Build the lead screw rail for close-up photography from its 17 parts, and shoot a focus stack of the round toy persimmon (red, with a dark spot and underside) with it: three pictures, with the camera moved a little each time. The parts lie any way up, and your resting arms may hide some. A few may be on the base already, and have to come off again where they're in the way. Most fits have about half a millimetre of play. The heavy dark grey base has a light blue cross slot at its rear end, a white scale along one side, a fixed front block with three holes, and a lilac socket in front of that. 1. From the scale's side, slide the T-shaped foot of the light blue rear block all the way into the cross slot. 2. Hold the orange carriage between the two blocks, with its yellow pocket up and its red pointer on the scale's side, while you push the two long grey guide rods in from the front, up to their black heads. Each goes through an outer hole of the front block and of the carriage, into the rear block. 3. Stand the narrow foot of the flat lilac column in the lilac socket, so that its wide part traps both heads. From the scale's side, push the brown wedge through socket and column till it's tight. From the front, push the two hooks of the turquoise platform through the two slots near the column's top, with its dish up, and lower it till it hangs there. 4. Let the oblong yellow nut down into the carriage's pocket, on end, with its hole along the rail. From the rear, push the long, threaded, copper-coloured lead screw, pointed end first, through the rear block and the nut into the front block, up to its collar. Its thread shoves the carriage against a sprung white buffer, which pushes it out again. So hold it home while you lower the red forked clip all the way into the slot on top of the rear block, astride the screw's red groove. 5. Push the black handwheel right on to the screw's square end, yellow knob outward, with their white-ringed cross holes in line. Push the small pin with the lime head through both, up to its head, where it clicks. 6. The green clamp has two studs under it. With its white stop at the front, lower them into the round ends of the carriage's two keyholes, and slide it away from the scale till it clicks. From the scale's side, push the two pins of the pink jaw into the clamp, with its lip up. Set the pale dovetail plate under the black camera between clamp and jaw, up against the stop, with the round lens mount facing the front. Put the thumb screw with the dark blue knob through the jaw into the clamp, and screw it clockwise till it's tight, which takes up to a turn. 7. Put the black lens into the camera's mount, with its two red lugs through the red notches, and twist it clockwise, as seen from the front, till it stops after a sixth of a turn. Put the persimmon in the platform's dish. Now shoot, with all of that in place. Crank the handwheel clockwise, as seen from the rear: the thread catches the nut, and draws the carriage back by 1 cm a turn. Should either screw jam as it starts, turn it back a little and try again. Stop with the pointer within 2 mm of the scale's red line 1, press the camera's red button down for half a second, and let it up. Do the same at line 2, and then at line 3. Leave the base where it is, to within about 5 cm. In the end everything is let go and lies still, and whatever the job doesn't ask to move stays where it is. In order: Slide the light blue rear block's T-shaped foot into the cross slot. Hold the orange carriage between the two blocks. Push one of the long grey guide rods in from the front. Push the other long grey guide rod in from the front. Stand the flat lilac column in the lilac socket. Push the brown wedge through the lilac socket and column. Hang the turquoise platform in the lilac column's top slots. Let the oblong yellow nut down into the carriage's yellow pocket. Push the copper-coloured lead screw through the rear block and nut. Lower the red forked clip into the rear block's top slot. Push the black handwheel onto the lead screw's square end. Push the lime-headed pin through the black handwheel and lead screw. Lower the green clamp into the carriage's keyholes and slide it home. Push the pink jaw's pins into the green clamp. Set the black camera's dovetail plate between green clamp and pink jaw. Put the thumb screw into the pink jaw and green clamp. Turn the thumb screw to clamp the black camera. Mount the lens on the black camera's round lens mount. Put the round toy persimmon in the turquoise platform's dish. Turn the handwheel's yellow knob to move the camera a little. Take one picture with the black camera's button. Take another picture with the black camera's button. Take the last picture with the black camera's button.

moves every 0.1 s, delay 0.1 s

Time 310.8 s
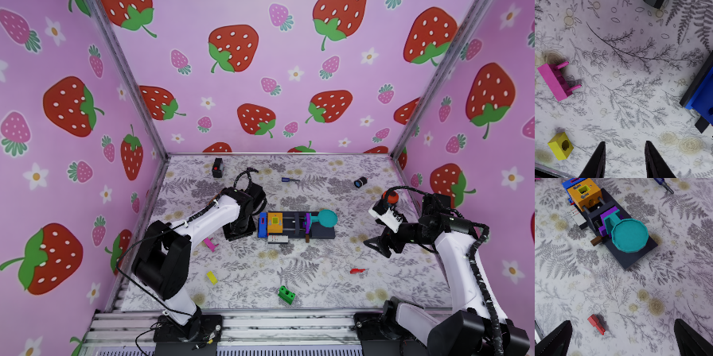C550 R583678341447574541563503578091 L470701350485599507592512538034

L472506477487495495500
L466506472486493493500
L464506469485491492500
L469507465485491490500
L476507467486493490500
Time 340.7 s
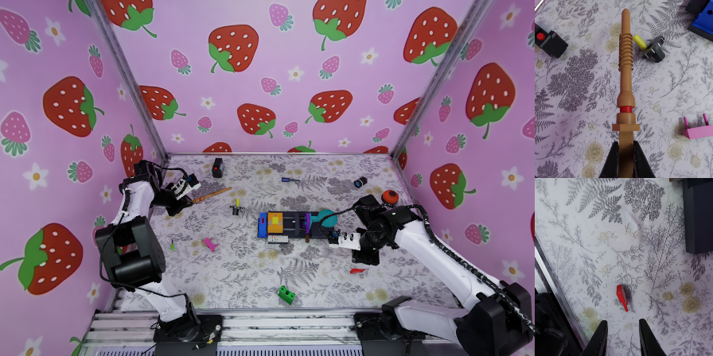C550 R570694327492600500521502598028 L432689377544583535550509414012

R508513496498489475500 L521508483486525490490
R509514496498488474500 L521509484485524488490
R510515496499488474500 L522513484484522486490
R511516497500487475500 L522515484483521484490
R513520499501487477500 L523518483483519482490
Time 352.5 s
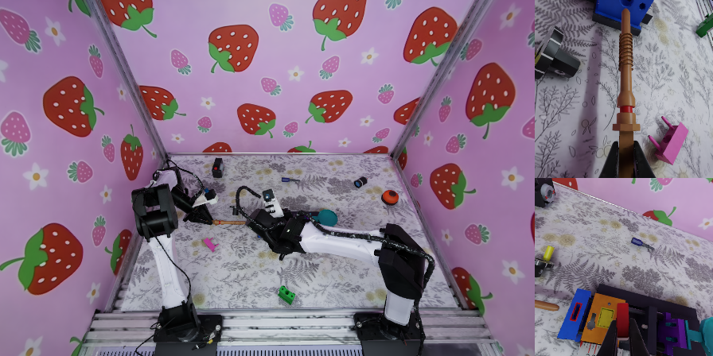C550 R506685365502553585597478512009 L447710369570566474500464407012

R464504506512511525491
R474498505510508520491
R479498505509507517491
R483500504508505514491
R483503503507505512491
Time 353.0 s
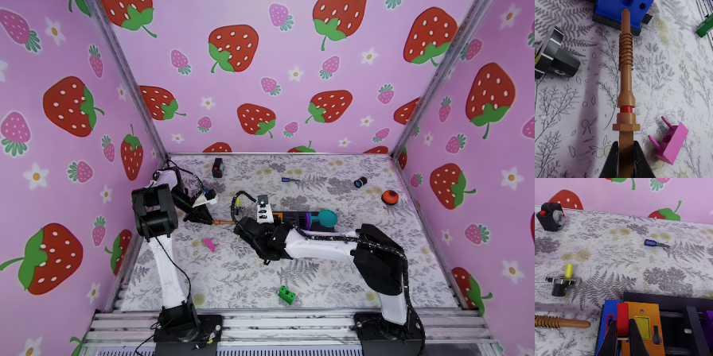C550 R499689366500547588600494502009 L447710369570566474500464407012

R484506502506504510491
R486505501505503508491
R487501501505503508491
R491499503505503506491
R494499504505502505491
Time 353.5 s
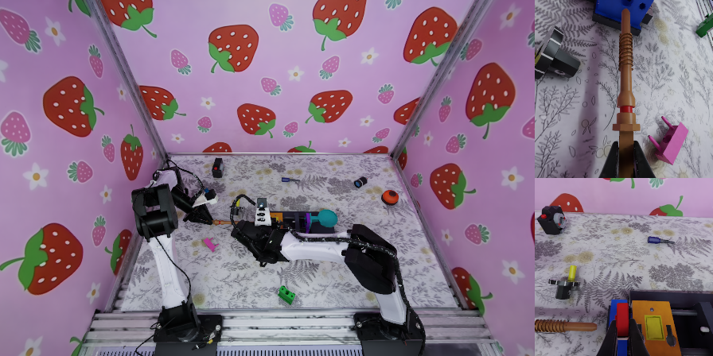C550 R497692366501546589600498500009 L447710369570566474500464407012

R497500504504502503491
R497500504504502503491
R498501503503502502491
R497501503503502502491
R497501502503502502491
R497501502503502502491
R497501502503502502491
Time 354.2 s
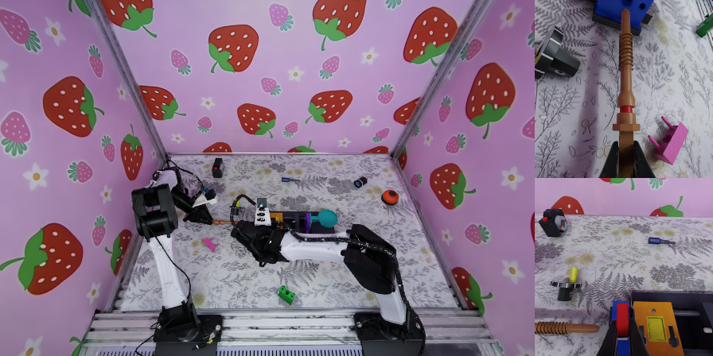C550 R497692366501545589600499500009 L447710369570566474500464407012

R497501503503502502491
R497499502503501503491
R498497502502501503491
R498497501
hold
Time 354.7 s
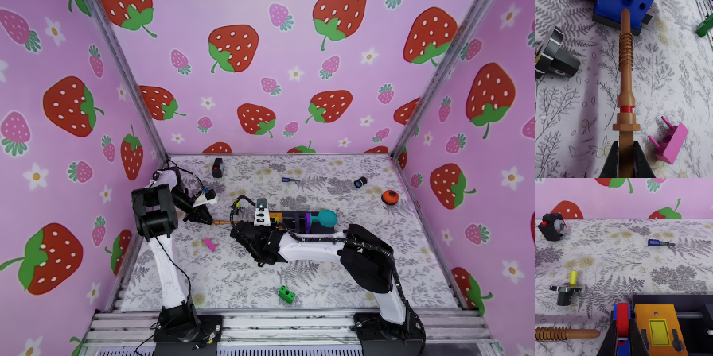C550 R496692367502542591600501498009 L447710369570566474500464407012

hold
hold
L503499499
L506499499
L507499499
L510498500
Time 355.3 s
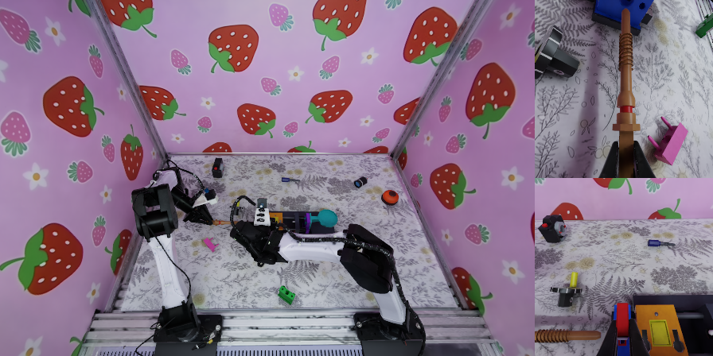C550 R496692367502542591600501498009 L448711369570566473500462407012

L511497502
L509497503
L510498503
L510499504
L509499505503499500490
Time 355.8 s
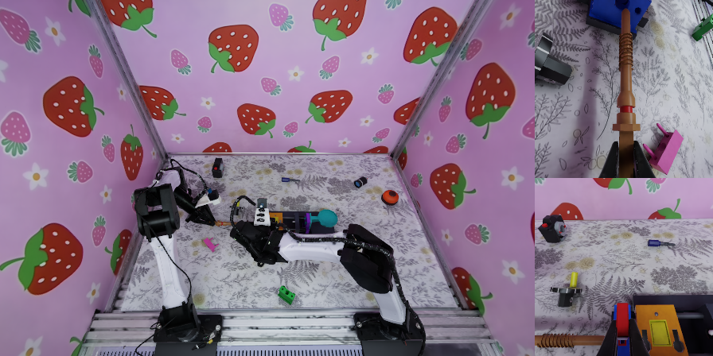C550 R496692367502542591600501498009 L450710367570566471499460408012

L506500507504499500490
L503501508505499500490
L502501509505499499490
L502502509505499499490
L502502509505499499490
L502502509505499499490
L502502509505499499490
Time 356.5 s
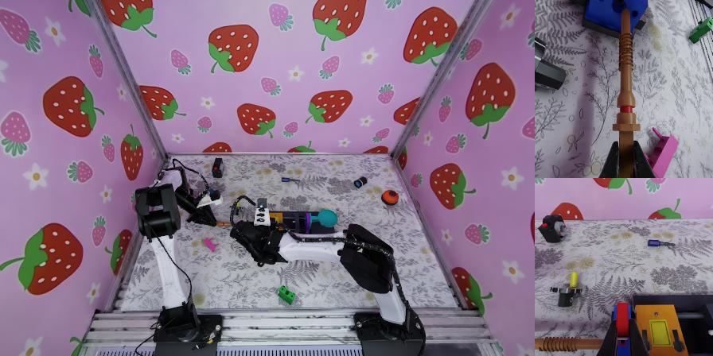C550 R496692367502542591600501498009 L451709367570565471500459409012

L501503509505500500490
L501503508505500500490
L500503508505500500490
L500504508505500501490
L499504507505500501490
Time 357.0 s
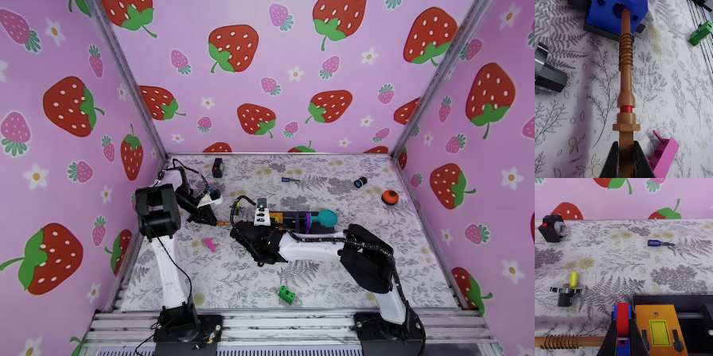C550 R496692367502542591600501498009 L452709367570565471500460408012

L499503507504500501490
L499502505503500501490
L499501503
L499501502
hold
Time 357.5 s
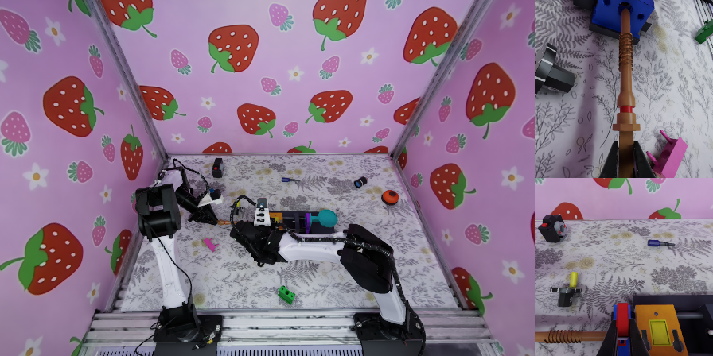C550 R496692367502542591600501498009 L452710369570566474500463407012

hold
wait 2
L501499499
L501499500
L502500500
L503500499
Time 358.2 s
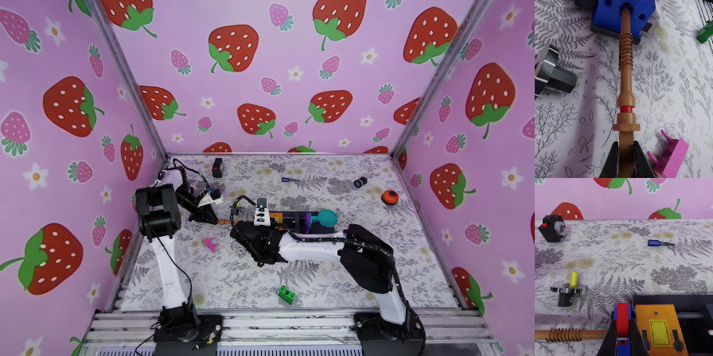C550 R496692367502542591600501498009 L452710369570567474500463407012

L503500500
L503500500
hold
hold
hold
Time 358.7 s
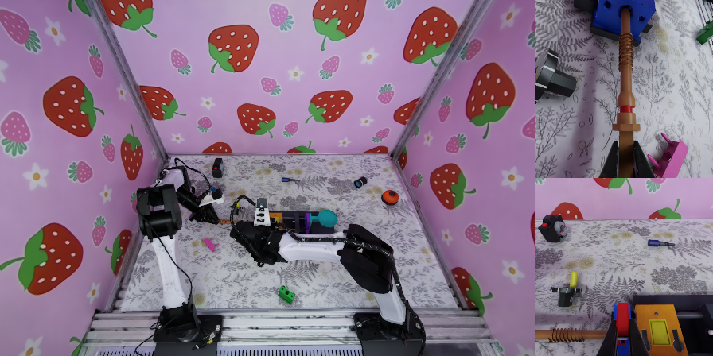C550 R496692367502542591600501498009 L453709369570567474500463407012

hold
L503501499
L506500499
L507500499
L508500499
L509501499
L508501498
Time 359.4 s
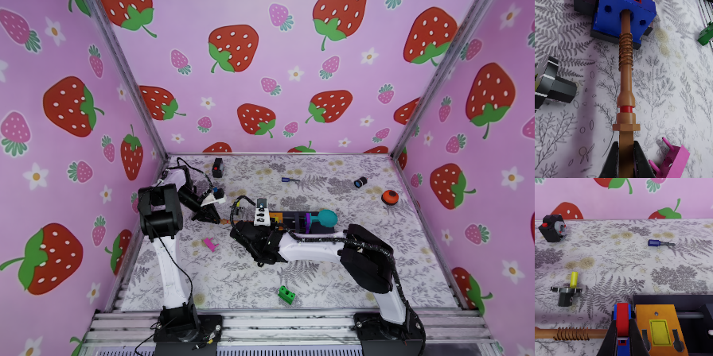C550 R496692367502542591600501498009 L455709369569567474500464407012

L509501499
L509501499
L508501499
L509501499
L509501499
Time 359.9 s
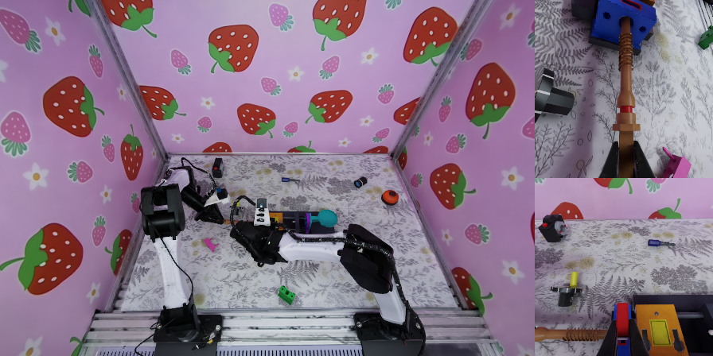C550 R496692367502542591600501498009 L459709369569567474500464407012

L509501500
L509501499
L509501500
L508501499
L509501500
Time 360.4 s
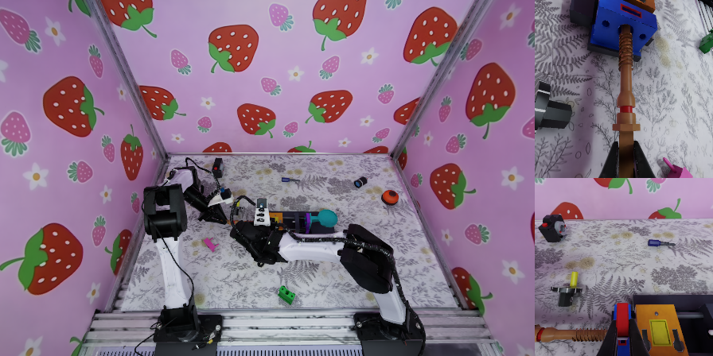C550 R496692367502542591600501498009 L462709369569567473500463407012

L509502499
L508502500
L509502500
L509501500
L509501500
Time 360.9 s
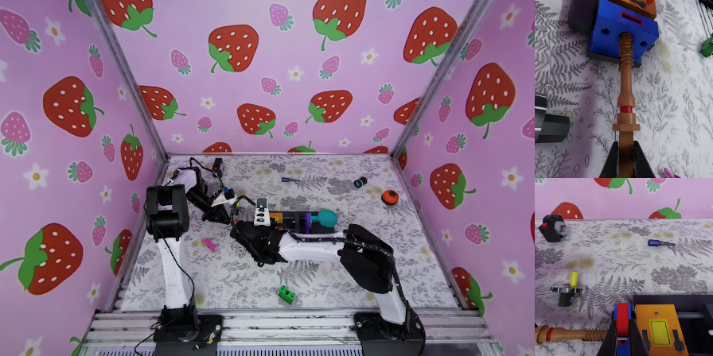C550 R496692367502542591600501498009 L465709369569567473500463407012

L509501500
L509501500
L508501500
L509501500
L509501500
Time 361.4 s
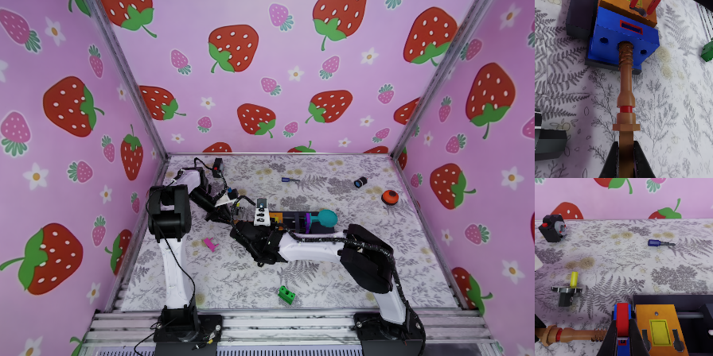C550 R496692367502542591600501498009 L468709369569567473500463407012

L509501500
L509501500
L510502501
L509502501
L509501501
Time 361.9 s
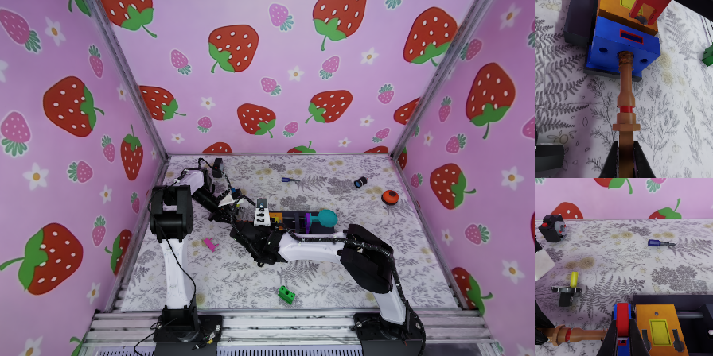C550 R496692367502542591600501498009 L471709369569567473500463407012

L509501500
L508501500
L509501501
L510501501
L509501501
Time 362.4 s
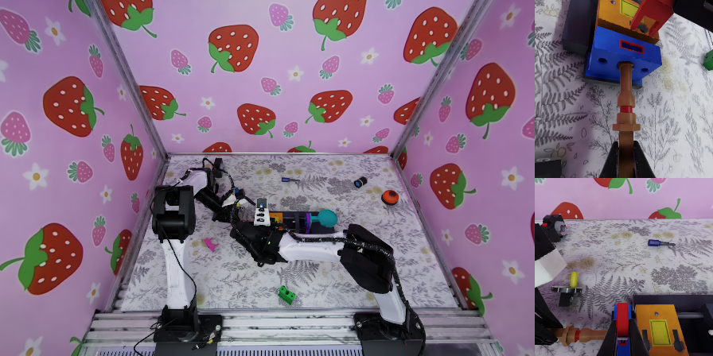C550 R496692367502542591600501498009 L475709369569567473500463407012

L509501501
L509501501
L509502501
L510501501
L510501501
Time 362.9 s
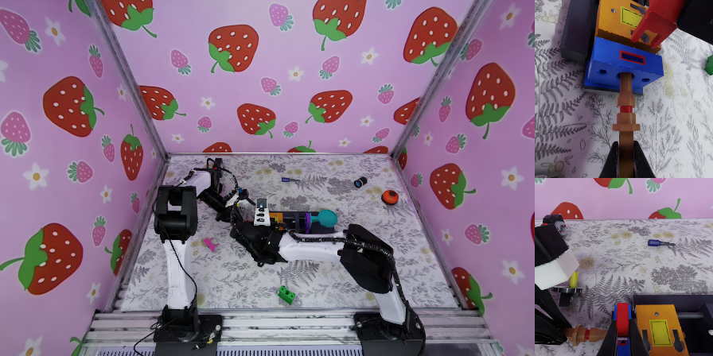C550 R496692367502542591600501498009 L477709369569568473500463407012

L509501501
L509501501
L510501501
L510501501
L511501501
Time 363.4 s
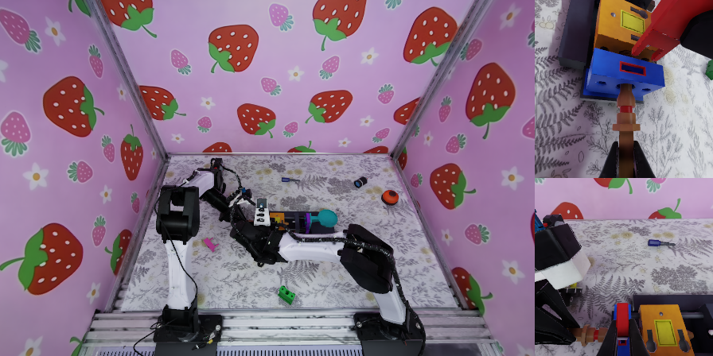C550 R496692367502542591600501498009 L480709369569568473500463407012

L511502501
L510502501
L510502501
L510502501
L510501501
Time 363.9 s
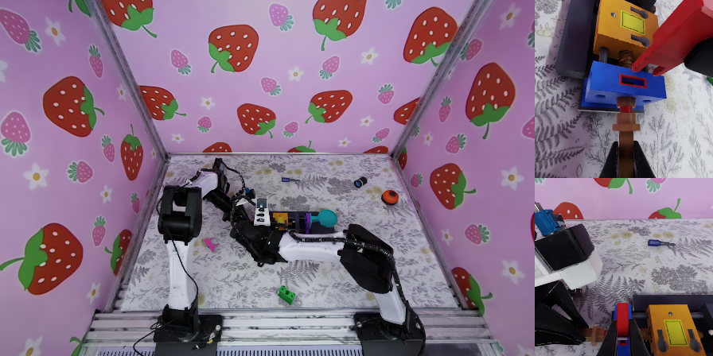C550 R496692367502542591600501498009 L483709368569568473501463407012

L511501501501500497490
L514500502501500497490
L517499502501500496490
L517499502501500496490
L520498503502500496490
L522498503502500495490
L525497503502500495490
L500500500500500500490
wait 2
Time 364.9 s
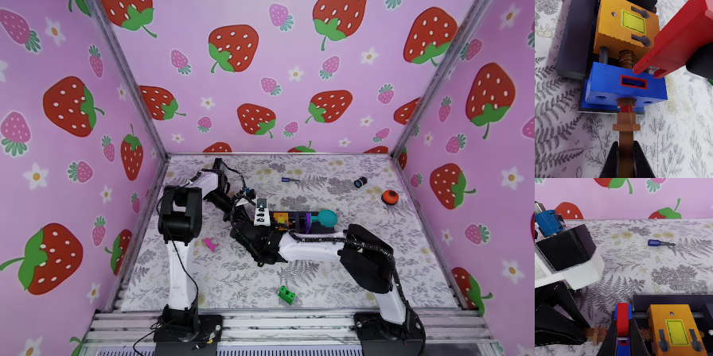C550 R496692367502542591600501498009 L484710368569568474501463407012

hold
L505499500
L508499499500500498490
L510499499
L513498499500500497490
L513498499500500497490
L516498499500500496490
L519497499500501495490
L522496499500501495490
L524496499500501494490
L527495499500501493490
L526495499500501493490
L522494499499500492490
L522493499500500492490
L524494499500500492490
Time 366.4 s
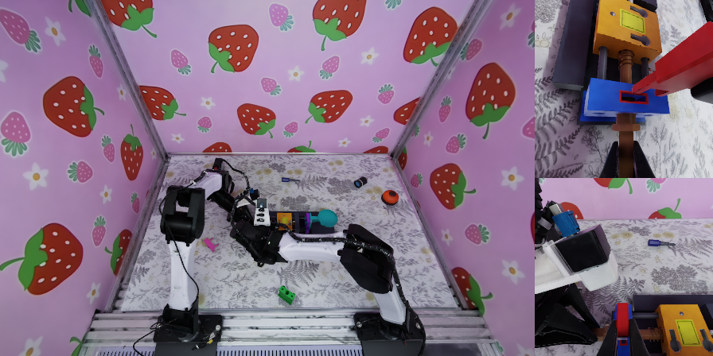C550 R496692367502542591600501498009 L487710368569568474500464407012

L527494499500500491490
L526494500500500492490
L522493500500500492490
L520492501501501492490
L520492501501501492490
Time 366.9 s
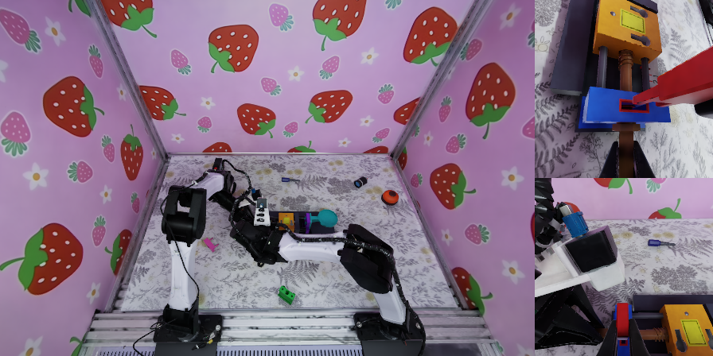C550 R496692367502542591600501498009 L489710368569567473500463407012

L520492501501501492490
L520492501501501492490
L520493501501501492490
L519493501501501492490
L520492501501501492490
L520492501501501492490
L520492501501501492490
R500503499 L520492501501501492490
R499506499499500500491 L519493501501501492490
R499507499 L519493501501501492490
R499510498499501500491 L519493501501501492490
R499511498 L520492501501501492490
R499510498 L520492501501501492490
R500509498499501501491 L520493501501501492490
R500509499499502501491 L520493501501501492490
R500509499 L520493501501501492490
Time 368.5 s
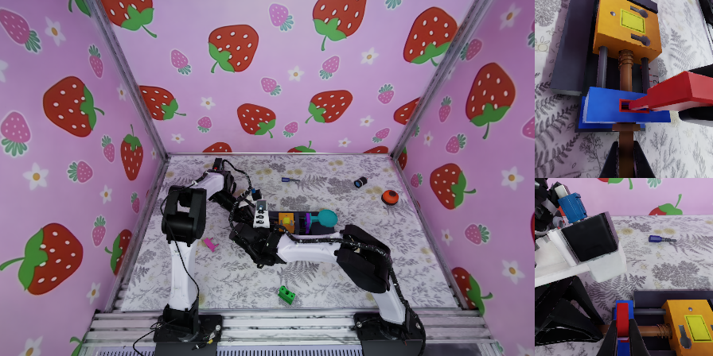C550 R496695366502543590600502497009 L489710368569567473500463407012

R501508499 L520492501501501492490
R502505500 L519493501501501492490
R502502500 L519493501501501492490
R502502500 L519493501501501492490
R502502500 L519492501501501492490
R502502501 L520492501501501492490
R502502501 L520492501501501492490
R502502500 L519492501501501492490
R502502500 L519492501501501492490
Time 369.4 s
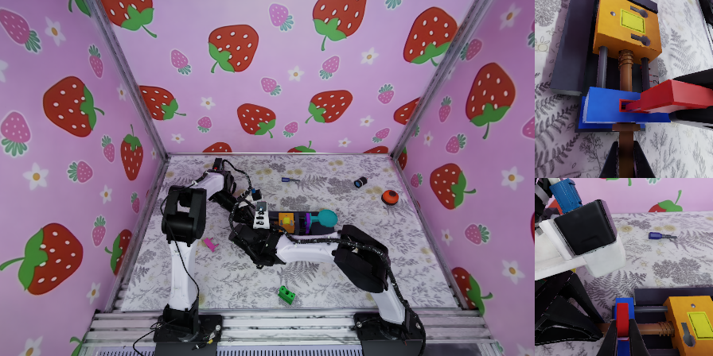C550 R495697366502544590600502496009 L489710368569567473500463407012

R502502500 L519493501501501492490
R502502500 L520493501501501492490
R502502500 L520492501501501492490
R502502500 L519492501501501492490
R502501501 L519493501501501492490
R501501500 L519492501501501492490
R501501500 L520492501501501492490
L520493501501501492490
R502501502 L519492501501501492490
